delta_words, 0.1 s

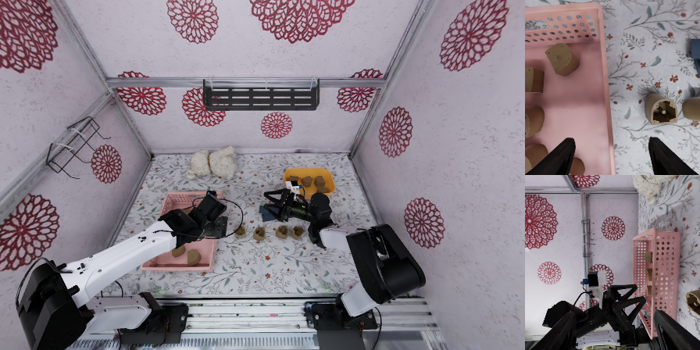R 19 605 381, -94 1 33, 1 100 -1, 71. L -180 673 324, 3 87 49, 100 1 -8, 67. Camera 799, 0 77 64, 100 0 0

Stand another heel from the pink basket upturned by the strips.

R tipaway 0 open 1 L left 33 up 3 near 5 tipnear 9 cw 7 open 1
